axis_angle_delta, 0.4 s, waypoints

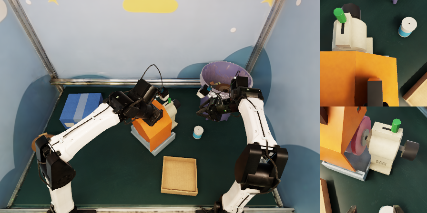R 378 -236 250, 33 69 -65, 90 -44 0, 34. L 346 -42 257, 44 -44 -78, -73 -69 -2, 12. Camera -133 -43 882, 64 -2 -76, 0 -100 2

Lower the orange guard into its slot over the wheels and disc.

right gripper: 3.4
left position: 1.9 -1.8 -2.2; rotation: 0.21 0.93 0.31 1.6; gripper: 0.0
